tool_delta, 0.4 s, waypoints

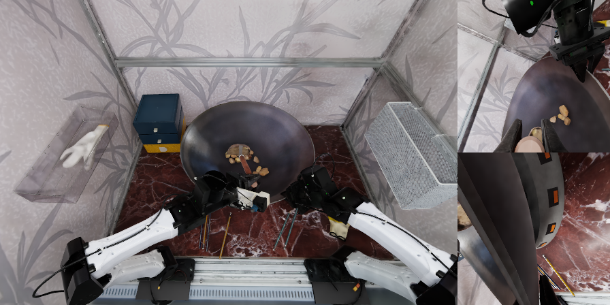R 200 718 341, -46 78 43, 36 61 -71, 6. L 80 578 325, 81 24 53, 8 85 -52, 19. Camera 881, -1 80 60, 100 1 0

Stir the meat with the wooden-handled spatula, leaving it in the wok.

R500500500500500500494 L499494498503499501481
